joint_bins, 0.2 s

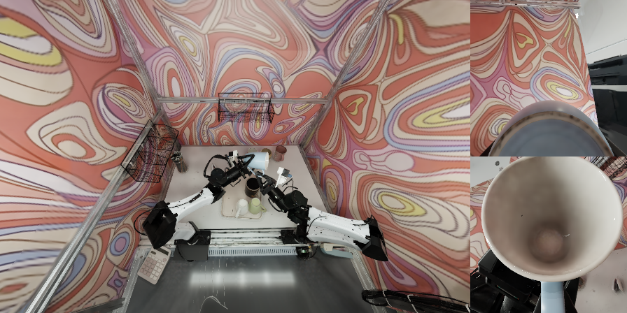R joints 63 52 32 35 23 40, 209 -45 369, 75 62 23, 57 -43 -70, 12. L joints -45 76 47 52 17 -97, 265 -26 404, 43 -83 36, -14 33 93, 78. Camera -121 71 903, 63 -1 -77, -1 -100 1

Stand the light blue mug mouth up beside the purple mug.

127 128 128 128 127 128 0 128 128 128 129 127 128 100
